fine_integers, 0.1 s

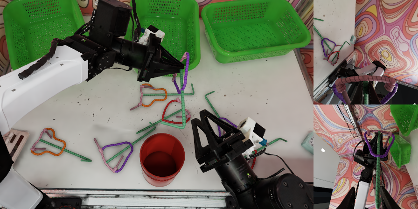R 155 -89 282, 87 49 10, -2 25 -97, 38. L 311 -54 250, -9 -96 -28, 14 -29 95, 7. Camera -16 15 690, 45 -3 -89, -1 -100 3
15457,-8911,28249,-12017,9021,-6711,3843,31058,-5401,25006,18561,698,-1850,671

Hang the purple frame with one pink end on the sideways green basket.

15587,-7679,27435,-12406,8848,-6350,3789,30967,-5260,26871,18065,-58,-1261,480
